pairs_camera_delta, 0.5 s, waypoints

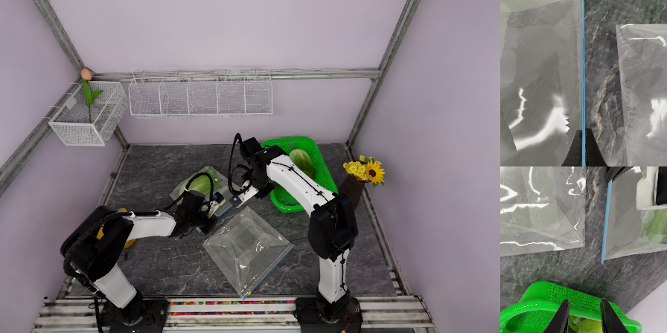R 13 92 868, -17 48 86, -68 -69 25, 31. L -135 205 952, 46 15 88, 70 55 -46, 3. Camera 894, -1 -63 -77

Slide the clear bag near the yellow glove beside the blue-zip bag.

R: position x=+0 y=-1 z=+0 rotation rx=+0.2 ry=-0.1 rz=+0.1 grip=-1 | L: position x=-2 y=+0 z=-4 rotation rx=-0.4 ry=-0.3 rz=-0.6 grip=+15
